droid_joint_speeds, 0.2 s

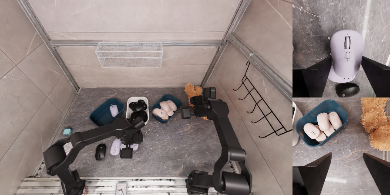R joints -10 82 74 -54 -7 -14, 343 -340 195, 47 5 -88, 11 -99 0, 65. L joints -53 105 76 -61 0 37, 201 44 71, 0 0 -100, -100 -1 0, 53. Camera -48 -56 803, 65 -1 -76, -1 -100 0

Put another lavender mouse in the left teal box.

[0.00, 0.00, 0.00, 0.00, 0.00, 0.00, 0.23, 0.27, 0.07, 0.15, -0.07, 0.00, -0.21, 0.51]
